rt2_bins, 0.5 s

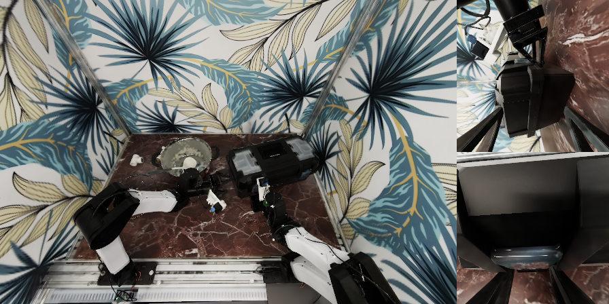R 296 -202 84, 84 25 -47, 28 -96 -2, 50. L 309 -71 121, 27 -92 -28, -16 24 -96, 93. Camera -39 -63 796, 62 -2 -78, -1 -100 1

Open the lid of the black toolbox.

0 128 129 128 128 128 128 234 129 127 128 129 127 128 0
